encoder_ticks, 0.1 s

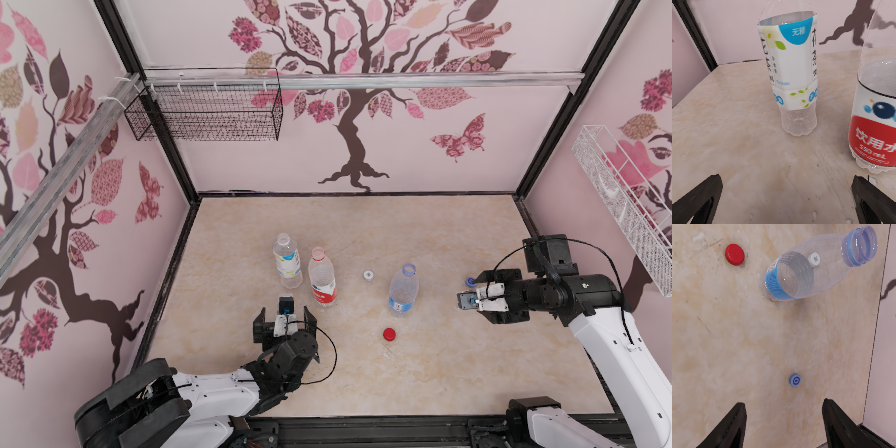R joints 5 58 58 -62 -18 -91, 231 -234 203, 44 34 -83, 87 8 49, 57. L joints -53 69 8 28 -57 -19, 254 202 93, 95 14 -28, 10 -98 -15, 93. Camera -137 74 874, 65 0 -76, -1 -100 -1
2102,2704,2710,1347,1842,1013,57,1440,2828,2135,2371,1403,1834,93

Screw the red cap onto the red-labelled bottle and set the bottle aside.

2204,2677,2728,1259,1883,979,56,1386,2887,2142,2450,1334,1827,93
